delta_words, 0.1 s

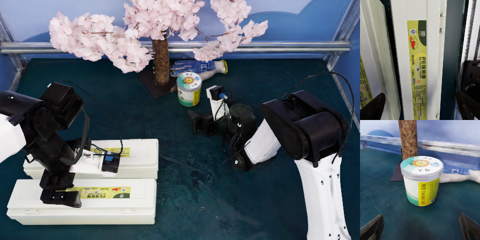R 75 688 603, -49 21 85, 87 0 50, 96. L -220 593 302, 17 99 0, -2 0 -100, 97. Camera 739, 0 78 63, 100 0 0

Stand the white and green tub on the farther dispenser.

R right 0 open 1 L left 1 up 1 near 4 tipnear 1 open 1
